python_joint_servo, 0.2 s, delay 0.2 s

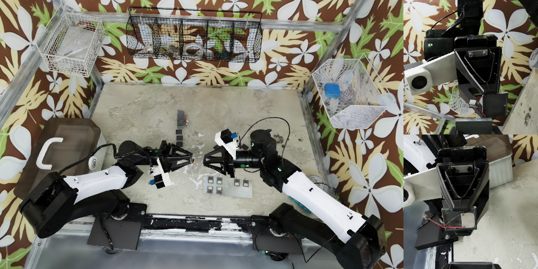R joints 41 54 37 -4 -46 3, 139 -17 265, 0 97 -24, 95 -7 -31, 28. L joints -35 60 13 64 53 61, 139 43 274, 0 -99 17, -26 -16 -95, 22. Camera -169 -16 926, 52 3 -85, 9 -100 2
right.servo_j([0.712, 0.936, 0.650, -0.062, -0.810, 0.052])
right.gripper.move(0.028)
left.servo_j([-0.616, 1.040, 0.221, 1.124, 0.925, 1.070])
left.gripper.move(0.022)

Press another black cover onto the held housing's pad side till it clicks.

right.servo_j([0.710, 0.907, 0.661, -0.017, -0.813, 0.058])
right.gripper.move(0.015)
left.gripper.move(0.008)
